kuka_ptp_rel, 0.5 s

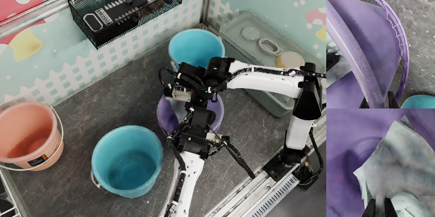R joints 33 104 94 -67 1 -5, 331 -96 146, 21 9 -97, 61 -79 5, 9. L joints -56 92 77 -45 -8 78, 250 -13 163, 41 -34 -84, -65 54 -54, 13. Camera 7 286 962, 41 -32 -86, -62 -79 0

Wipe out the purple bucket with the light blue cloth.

R: PTP_REL {A1 -0.15, A2 0.03, A3 -2.70, A4 4.36, A5 -2.07, A6 -5.94}
R: GRIP(0.0)
L: PTP_REL {A1 0.15, A2 -0.10, A3 -0.07, A4 -0.48, A5 0.28, A6 0.25}
L: GRIP(0.0)
